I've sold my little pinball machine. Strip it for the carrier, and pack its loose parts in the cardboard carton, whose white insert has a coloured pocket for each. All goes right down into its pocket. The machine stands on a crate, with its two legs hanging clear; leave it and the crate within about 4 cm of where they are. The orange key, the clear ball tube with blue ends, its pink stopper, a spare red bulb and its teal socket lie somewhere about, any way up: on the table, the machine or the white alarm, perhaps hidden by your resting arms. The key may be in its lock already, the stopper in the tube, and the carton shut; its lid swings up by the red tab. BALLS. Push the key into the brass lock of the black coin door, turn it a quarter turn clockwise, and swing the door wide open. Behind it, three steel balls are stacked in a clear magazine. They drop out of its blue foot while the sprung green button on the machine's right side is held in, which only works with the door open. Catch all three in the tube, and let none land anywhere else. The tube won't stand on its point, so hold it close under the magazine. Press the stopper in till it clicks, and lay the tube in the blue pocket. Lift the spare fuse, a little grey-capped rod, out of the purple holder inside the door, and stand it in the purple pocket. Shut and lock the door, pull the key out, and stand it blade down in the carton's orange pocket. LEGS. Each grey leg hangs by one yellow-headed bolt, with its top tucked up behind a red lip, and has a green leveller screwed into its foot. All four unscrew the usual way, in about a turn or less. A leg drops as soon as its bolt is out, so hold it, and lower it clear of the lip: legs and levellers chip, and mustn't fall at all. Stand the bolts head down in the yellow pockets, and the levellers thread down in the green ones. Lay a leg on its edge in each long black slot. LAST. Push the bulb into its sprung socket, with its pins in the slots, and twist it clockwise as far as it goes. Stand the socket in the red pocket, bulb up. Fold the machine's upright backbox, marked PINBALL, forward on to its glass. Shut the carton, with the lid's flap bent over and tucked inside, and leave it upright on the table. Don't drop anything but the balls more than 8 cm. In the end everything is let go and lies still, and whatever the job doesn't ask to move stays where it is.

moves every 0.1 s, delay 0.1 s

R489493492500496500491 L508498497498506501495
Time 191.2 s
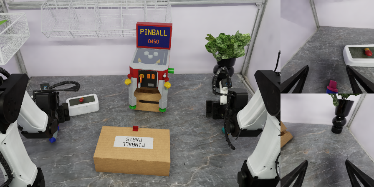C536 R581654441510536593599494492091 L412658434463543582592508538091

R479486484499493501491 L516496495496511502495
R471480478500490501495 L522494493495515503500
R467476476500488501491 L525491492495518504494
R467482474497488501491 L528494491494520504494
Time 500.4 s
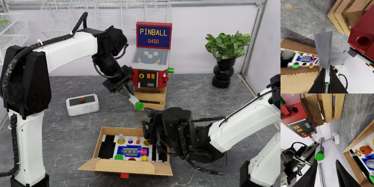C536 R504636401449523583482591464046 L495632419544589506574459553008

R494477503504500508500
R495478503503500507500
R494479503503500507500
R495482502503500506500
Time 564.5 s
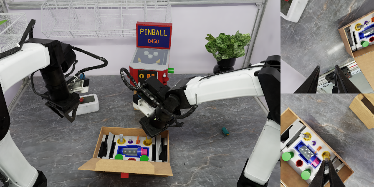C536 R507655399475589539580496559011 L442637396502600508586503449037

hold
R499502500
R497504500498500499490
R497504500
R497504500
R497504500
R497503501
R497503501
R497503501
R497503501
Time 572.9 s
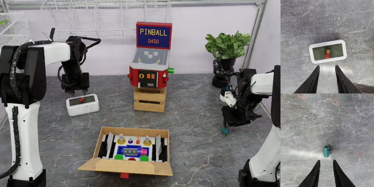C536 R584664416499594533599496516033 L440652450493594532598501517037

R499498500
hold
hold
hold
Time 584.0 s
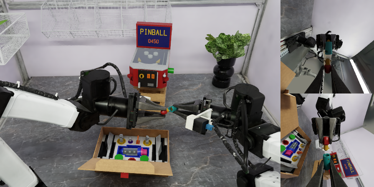C536 R524616384406498535516409537016 L519611375598505482512409541014

hold
L502501502499499499490
L503501503499498498490
L505501504499497497504
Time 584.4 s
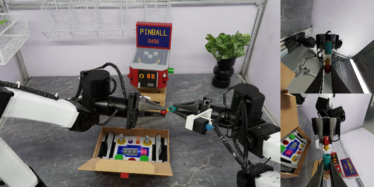C536 R524616384406498535516409537016 L519611375598504483511409540014

L506501505499496497500
L504500505499497497500
L502498504499498498490
L501499503
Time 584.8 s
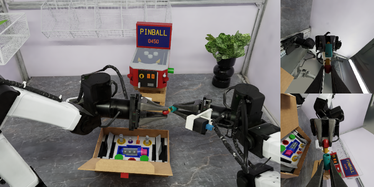C536 R524616384406498535516409537016 L520611376599501485507409541014

L501499503499499500504
L501501502
L501501502
L501501502500500500490
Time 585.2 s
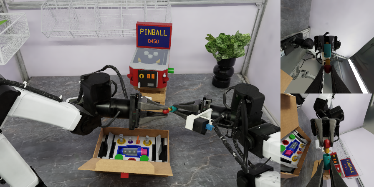C536 R524616384406498535516409537016 L520611376599501486507409542015

hold
L500500501500500500504
hold
L500497500
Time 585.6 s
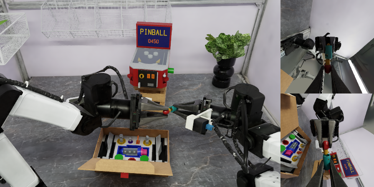C536 R524616384406498535516409537016 L521612377599501486507410542014

L500497500501500500490
L500498500
L500498500501500500504
L500498500
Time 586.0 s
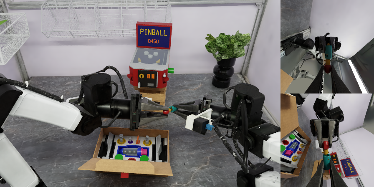C536 R524616384406498535516409537016 L521612377599501486507410542014

L500498500
L500498500500500500490
L500497500
L500497500501500499504
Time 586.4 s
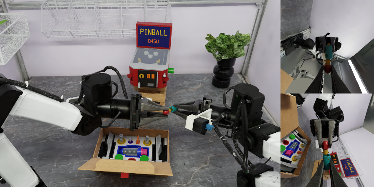C536 R524616384406498535516409538016 L521612377599501486507410543014

L500497500
L499497500
L500497500501500499490
L500497500
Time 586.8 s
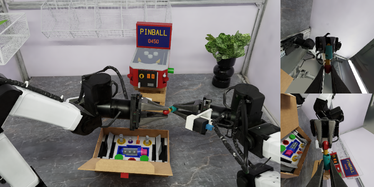C536 R524616384406498535516409538016 L521612377599501486508410543015

L500498500501500499504
hold
hold
L500499500500500500490
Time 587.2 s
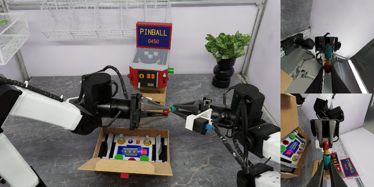C536 R524616384406498535516409538016 L521612377599501486507410542015

L501500501
L502500502500500500504
L504501504
L505502504
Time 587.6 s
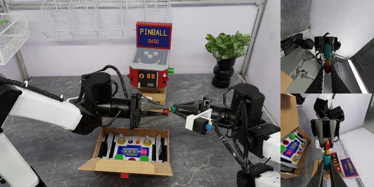C536 R524616384406498535516409538016 L521611377599501486507409542014

L505504504499500501490
L504507503
L503509502498500502504
L503509502
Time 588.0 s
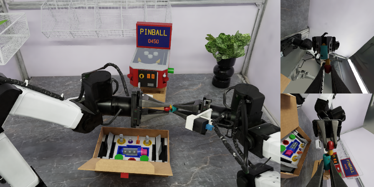C536 R524616384406498535516409538016 L521609377599500486506409541014

L503509502
L502508502498500502490
L502507501
L502506501498500502504
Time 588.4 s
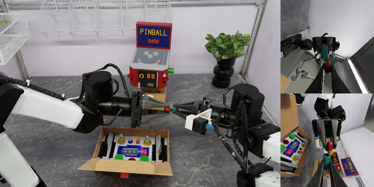C536 R524616385407499536516409538016 L522610378599500486506409541015

R500498499 L502506500
R500498498 L498504496499501501500
R500498498 L495503492499501501490
R500498498 L494503492
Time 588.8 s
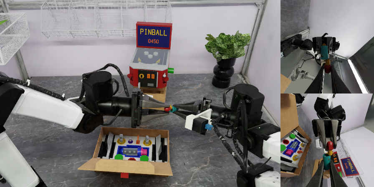C536 R524616385407499536516409538016 L522610378599500486506409541015

R500498498 L492502490499501501504
R500498499 L490500488
L489500488498501502500
R500498501 L491501490498501502490
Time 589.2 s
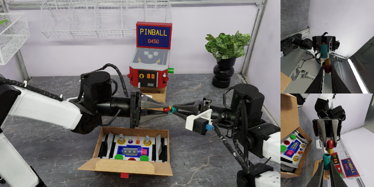C536 R524616384406499535516409539016 L521609377599500486506409541015

R501498501 L494504492497501502490
L495507494497501502504
L497509496497500502500
L498509499497500502500
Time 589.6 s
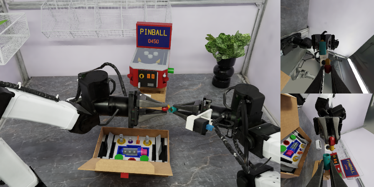C536 R524616384406498534516409538016 L520608376599500486505409541015

L499509502497500502490
L500509502497500502490
L499507501498500502504
L498503500
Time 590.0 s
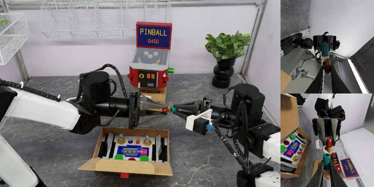C536 R524616384406498534516409538016 L520610376599501486507409542014

L498502499
L498502499499500500490
L498502499
L498502499499500500504
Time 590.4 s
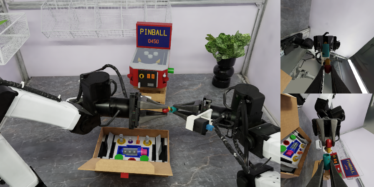C536 R524616384406498534516409538016 L520610376599501486507409542014

L498502499
L498502498
L498502498499500500490
L499501499
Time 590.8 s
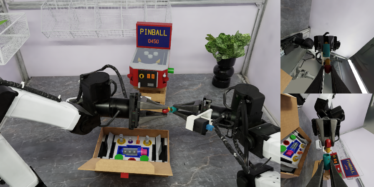C536 R524616384406498534516409538016 L520611376599501486507410542015

L499498499500500500504
L500497500
L500497500
L500498500500500500490
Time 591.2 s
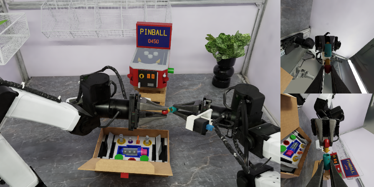C536 R524616384406498534516409538016 L520611376599501486507410543015

L500498500
L500498500500500500504
hold
hold
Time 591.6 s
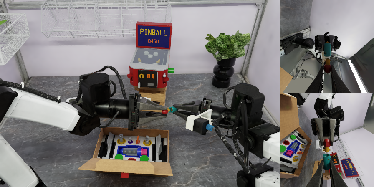C536 R524616384406498534516409538016 L520611376599501486507410543015

L500499500500500500490
hold
L502501501501501502504
L504502502503503503500
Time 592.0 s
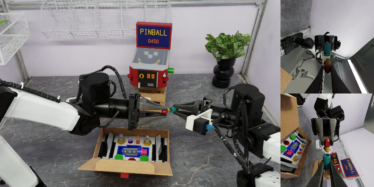C536 R524616384406498534516409538016 L520611376599501486507410543014

L504502502503503503500
L503502502503502502490
L501505502
L501506502501501501504
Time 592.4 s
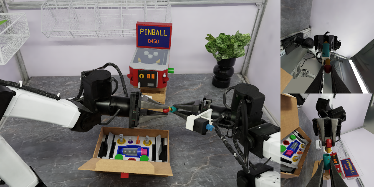C536 R524616384406498534516409538016 L520610376599503484509409541015

L501504502
L501503502
L501503502501500500490
L501502502
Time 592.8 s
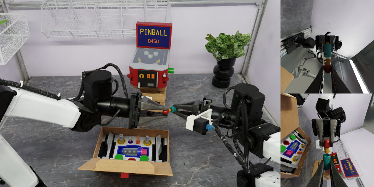C536 R524616384406498534516409538016 L521611376599504483511410541015

L501500501501500500504
hold
L500498501
L500499501500500500490
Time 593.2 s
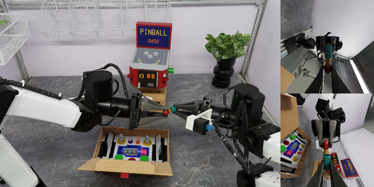C536 R524616384406498534516409538016 L521612376599504483511409541015

hold
L500500500500500500504
hold
L501501501
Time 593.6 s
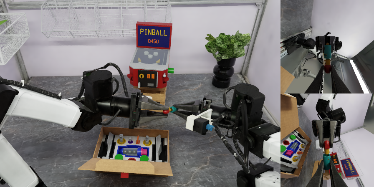C536 R524616384406498534516409538016 L521611376599504484511409540015

L503501502500500500490
L504501504
L504500504500500500504
L503500503
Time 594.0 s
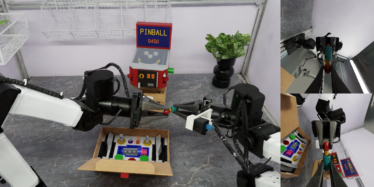C536 R524616384406498535516409538016 L521612377598504483511409541014

L501500502
L500501502500499500490
hold
L500500502500499500504
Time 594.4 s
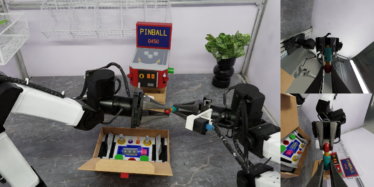C536 R524616384406498535516409538017 L522612377598504483511409541014

L502501503
L503502505
L505502506499499501490
L505502507
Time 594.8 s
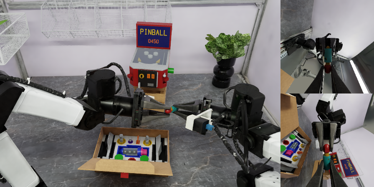C536 R524616384406498535516409538017 L522612378598505483511409541015

L505502507499499501504
L505503508
L504503506
L503502504499498501490
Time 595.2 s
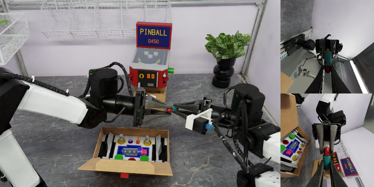C536 R524616385407498536516409538017 L524612379598505482512410541015

R498500498 L502502503
R498500498 L502502503499498501504
R499500498 L502502503
R499500498 L502502503
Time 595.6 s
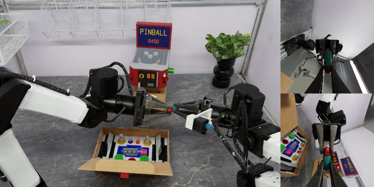C536 R524616385407498536516409538017 L524612379598505482512410541015

R499500498 L502502502499498501490
R499500498 L502501503
R499500498 L502502503499498501504
R499500498 L502502503
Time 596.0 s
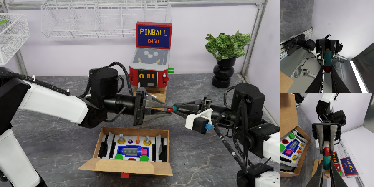C536 R524616385407498536516409538017 L524612379598505482512410541014

R499500498 L502502503505501507500
R499500498 L502502503510503512490
R498500497 L501502502514506517490
R497500494500496501490 L499503499516507519504
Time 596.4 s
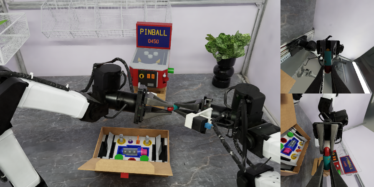C536 R525616387408498540518409537017 L524613381597512480519409537014

R495501491499494501490 L499503495518509520500
R495502490498494500490 L499505492519510520500
R495506490497494499490 L499508493520510520490
R495509490495494499490 L499511493520511520490
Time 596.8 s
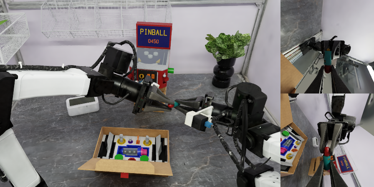C536 R525613387409495541520408533017 L525611381591533476538410521015

R495509490495494499490 L499511493520511520504
R495510490495494499490 L499511493520512520500
R495510490495494499490 L499510493520512520500
R495509490495494499490 L499510494520512520490
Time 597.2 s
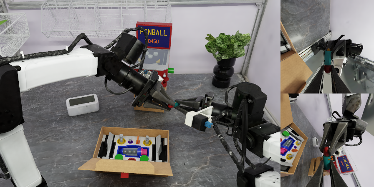C536 R525613387409495540519408533017 L525612381580555475557418502015

R496509491495494499490 L499510495519512519490
R496509491496495499490 L500509496519512519504
R496508492496495499490 L500508496518512519500
R496507492497495499490 L500507497518512518500
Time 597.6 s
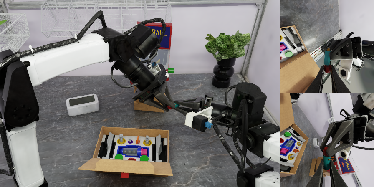C536 R525614386408496539519408534017 L524613380563575480572434481015

R497506493497495499490 L501506497513509512490
R497506493497496499490 L501505497507507506490
R497505494497496499490 L502504498503504502504
R498504497 L503503500
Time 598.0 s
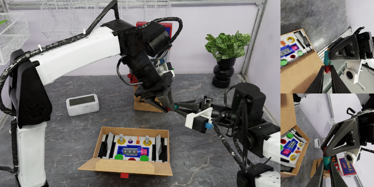C536 R524615385407497537517409537017 L523614379550585484578447467015

R500503498 L505501501
R500503499 L505501501501502498490
R500502499 L505501502
R500502499 L505501502502501498504
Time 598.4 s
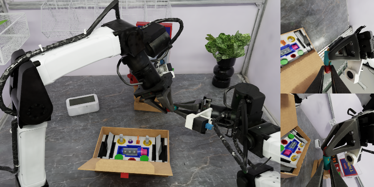C536 R524615385407498536517409537017 L523614378550585484579448467014

R500502499 L505501502
R500502499 L505500502
R500502499 L505500502
R500502499 L504500502
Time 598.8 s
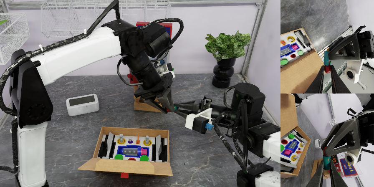C536 R524615385407498536517409537017 L523614378550585484579448467014

R499502499 L504500502
R499501499 L504500501
L504499501
L504499501
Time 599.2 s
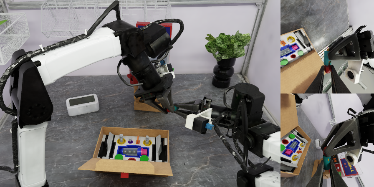C536 R524616385407498536516409538017 L523615378550585484579448467014

L504498501
L504498501
L500496500500500497500
L497495498499498495500
L497494498499498495521
R499496499 L497492498499498496521
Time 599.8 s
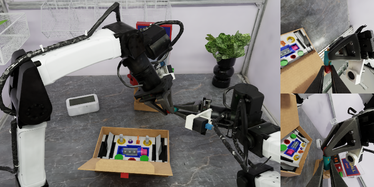C536 R524617384406500534514410541017 L524616379551584485577447466021

R501494502503502502490 L496491497498498498513
R503495507504505502490 L490493493496498501500
R503495507504505501490 L490493493495498501500
R502495506504505501490 L490493493495497501500
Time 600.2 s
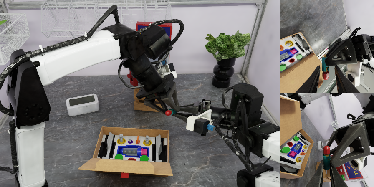C536 R523617383405500532514410542017 L525616380554583486575445464034

R502496505503504501490 L484485494495498501500
R502498505502504501490 L478477496496498502500
R502501505501503500490 L475475504503499503500
R502504504499503499490 L474478510509501504500
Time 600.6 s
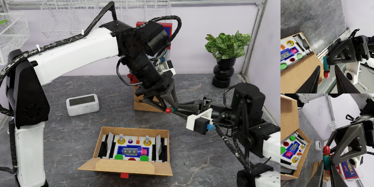C536 R523615383406497533516409537017 L524612381555583487575444465034

R499505511492504504490 L475488514515503507500
R497505517487506508490 L476494518519503509500
R495504522482507512490 L478495521521503509500
R494498524481507515490 L478495523523503509500
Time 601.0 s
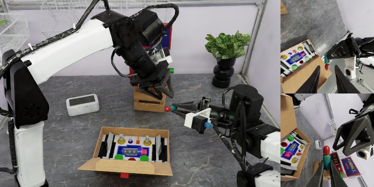C536 R523616386407496537521412543017 L521608386553585499575452455034

R495491525483508517490 L479492525524503508500
R495488525483508518490 L480490528526503507500
R496488522485508517490 L487498525522503505500
R497488519488507515490 L493507521516502505500
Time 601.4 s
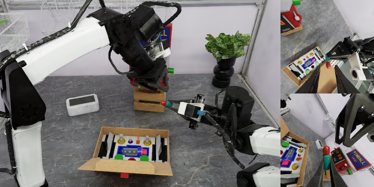C536 R521618394411493544534426558017 L517606394550585517575468443034

R499490515491506513490 L498514517511501505500
R500491512493505511490 L501513514509501504500
R500492508495504508490 L500511510506501504500
R499494508494503507490 L498508505503501503500
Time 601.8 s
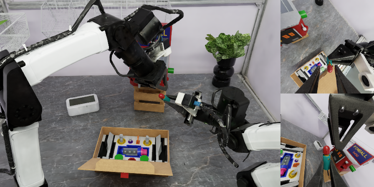C536 R520617399414489551546438564017 L518609399548583528575478437034

R498496509494503507490 L497505502501500503500
R498498511493503507490 L496507499500500503500
R498497512493503507490 L495507498499500504500
R498495512493503508490 L494508498499500504500
